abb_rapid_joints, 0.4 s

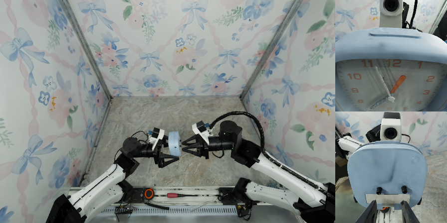R joints 47 56 52 -12 -42 7, 134 0 326, 0 98 -20, 95 -7 -31, 31. L joints -36 47 25 34 54 -30, 128 41 307, -2 -99 12, -93 6 35, 89. Camera -122 73 875, 63 0 -77, 0 -100 0
T_ROB_R: MoveAbsJ [47.5,55.9,52.4,-11.7,-42.2,7.5], vmax, fine, tool0;
T_ROB_R: g_MoveTo 30.8;
T_ROB_L: MoveAbsJ [-35.5,47.4,25.0,34.3,54.4,-29.8], vmax, fine, tool0;
T_ROB_L: g_MoveTo 89.4;

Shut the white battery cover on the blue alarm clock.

T_ROB_R: MoveAbsJ [29.3,51.9,53.3,-24.6,-59.6,-2.2], vmax, fine, tool0;
T_ROB_R: g_MoveTo 29.6;
T_ROB_L: MoveAbsJ [-36.0,53.0,28.3,33.9,47.1,-29.5], vmax, fine, tool0;
T_ROB_L: g_MoveTo 49.0;
